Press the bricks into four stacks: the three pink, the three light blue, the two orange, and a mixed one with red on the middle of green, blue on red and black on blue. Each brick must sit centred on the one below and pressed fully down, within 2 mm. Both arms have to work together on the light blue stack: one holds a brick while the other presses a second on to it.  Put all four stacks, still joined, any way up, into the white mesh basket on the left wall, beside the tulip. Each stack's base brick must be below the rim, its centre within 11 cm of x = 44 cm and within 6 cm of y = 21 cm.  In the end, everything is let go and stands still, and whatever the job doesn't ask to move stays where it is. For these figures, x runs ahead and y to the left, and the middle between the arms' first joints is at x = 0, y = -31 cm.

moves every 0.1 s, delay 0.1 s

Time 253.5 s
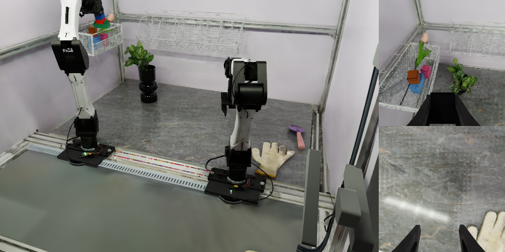C530 R546659541501594534600500498052 L403567609516544588598500482031

L466499523505498500490
L478499520504501500490
L479503523503502500490
L477505523503502501490
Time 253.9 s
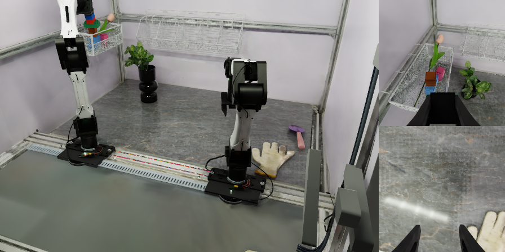C530 R546659541501594534600500498052 L392568614511543590599499488031

L475503520503501501490
L484517519497503502490
L494530517490505502490
L500529512490506502490
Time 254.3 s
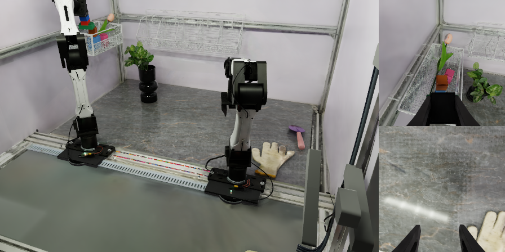C530 R546659541501594534600500498052 L384572620511544589599500488031

L502532507488505502490
L504530504488504502490
L505527502488503503490
L503526503488502503490
